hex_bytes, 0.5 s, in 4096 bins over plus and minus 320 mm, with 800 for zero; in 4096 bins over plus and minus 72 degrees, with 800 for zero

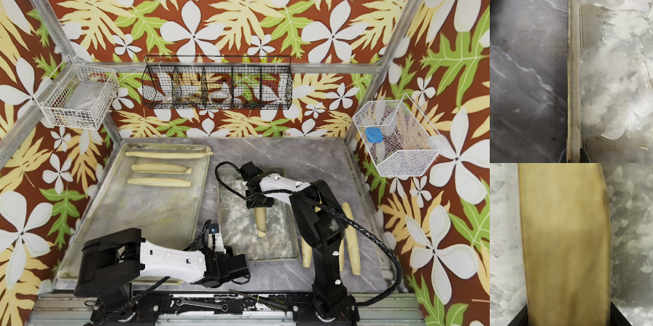R 60 860 485, 5 96 27, 100 -7 5, 47. L -88 851 301, -2 72 69, 99 -6 10, 8. Camera 881, 0 78 63, 100 0 0

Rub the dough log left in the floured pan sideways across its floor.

83E5A38037E87CC80AFA78028018028048007FEFFF
